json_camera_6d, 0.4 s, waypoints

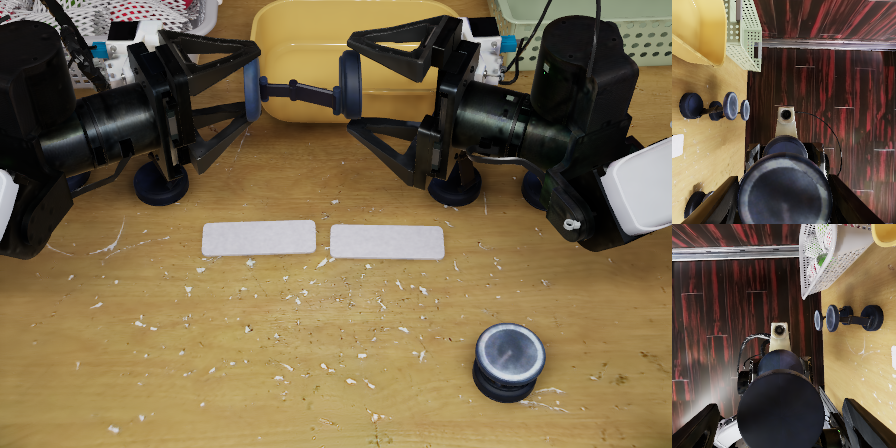R 23 -116 756, -92 -29 27, 1 66 75, 88. L -76 -119 759, 89 -33 32, 2 -66 -75, 61. Camera 726, 0 -63 -78
{"right": {"position": [0.023, -0.116, 0.756], "rotation": [0.393, -0.698, 0.599, 0.015, 0.656, 0.755], "gripper": 0.088}, "left": {"position": [-0.076, -0.119, 0.759], "rotation": [-0.459, -0.677, 0.575, 0.022, -0.656, -0.754], "gripper": 0.061}}

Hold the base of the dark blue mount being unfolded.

{"right": {"position": [0.025, -0.123, 0.757], "rotation": [0.395, -0.707, 0.587, 0.007, 0.641, 0.767], "gripper": 0.088}, "left": {"position": [-0.071, -0.122, 0.755], "rotation": [-0.425, -0.692, 0.584, 0.013, -0.650, -0.760], "gripper": 0.021}}
